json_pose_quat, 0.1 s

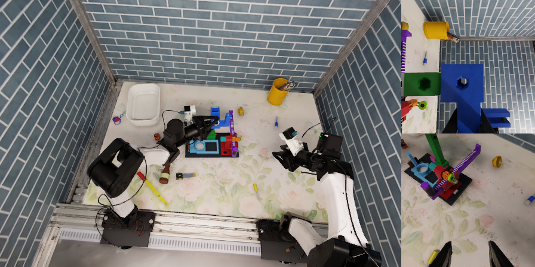R 267 -262 184, 55 49 -67, 66 -75 -1, 43. L 367 -7 220, 56 -83 3, -1 3 100, 19. Camera -107 35 911, 51 2 -86, 7 -100 2
{"right": {"position": [0.267, -0.262, 0.184], "rotation": [0.147, -0.856, -0.322, -0.378], "gripper": 0.043}, "left": {"position": [0.367, -0.007, 0.220], "rotation": [0.686, 0.665, 0.209, 0.207], "gripper": 0.019}}

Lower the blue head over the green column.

{"right": {"rotation": [0.147, -0.856, -0.322, -0.377]}, "left": {"position": [0.366, -0.004, 0.209], "rotation": [0.681, 0.670, 0.214, 0.202], "gripper": 0.006}}
